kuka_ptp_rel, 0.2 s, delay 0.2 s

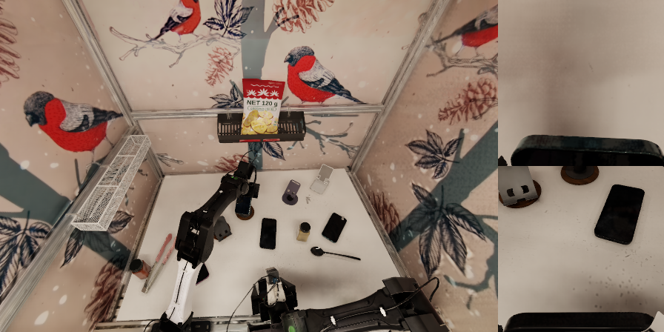R joints 96 92 60 -49 55 81, 108 3 146, 80 17 -57, 19 -98 -3, 92. L joints -25 132 117 -42 -7 -11, 527 72 117, 53 -12 -84, -22 -98 0, 92. Camera -59 63 893, 69 -1 -72, -3 -100 -1

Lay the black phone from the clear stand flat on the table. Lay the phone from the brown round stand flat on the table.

R: GRIP(93.0)
L: GRIP(92.9)
